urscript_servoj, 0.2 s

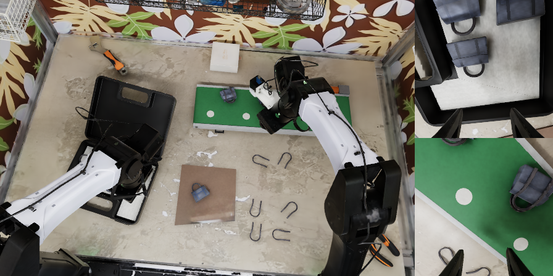R joints 15 123 103 -58 -5 -27, 446 -160 83, 17 15 -97, 67 -74 0, 49. L joints -30 92 57 -57 -6 -97, 234 197 63, 0 11 -99, 92 -39 -4, 55. Camera 62 -3 875, 37 2 -93, 8 -100 1
servoj([0.2633, 2.1523, 1.8062, -1.0063, -0.0956, -0.4670]) # right
rq_move(123) # right
servoj([-0.5153, 1.6032, 1.0023, -0.9966, -0.1028, -1.6862]) # left
rq_move(109) # left

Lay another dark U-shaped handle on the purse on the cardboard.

servoj([0.2941, 2.0235, 1.6401, -1.0279, -0.1236, -0.6878]) # right
rq_move(131) # right
servoj([-0.3631, 1.5309, 0.9391, -0.9710, -0.1016, -1.6300]) # left
rq_move(110) # left
